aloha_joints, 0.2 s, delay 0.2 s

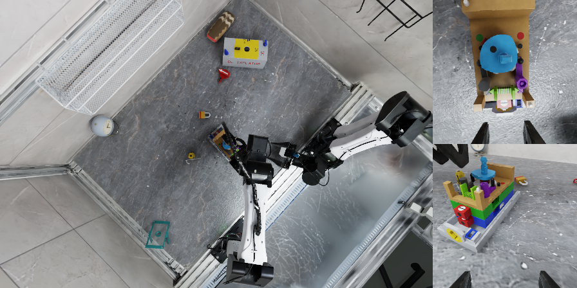R joints 90 74 7 24 61 39, 145 -90 72, 87 37 -32, 39 -92 0, 60. L joints -55 101 85 -63 -11 -48, 236 20 139, 25 -4 -97, -11 -99 2, 31. Camera 289 91 928, 5 -5 -100, -73 -68 0
[-0.954, 1.761, 1.486, -1.104, -0.188, -0.831, 0.33, 1.578, 1.284, 0.123, 0.421, 1.061, 0.674, 0.63]

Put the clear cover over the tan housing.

[-0.876, 1.718, 1.464, -1.242, -0.224, -0.652, 0.94, 1.578, 1.284, 0.123, 0.421, 1.061, 0.674, 0.62]
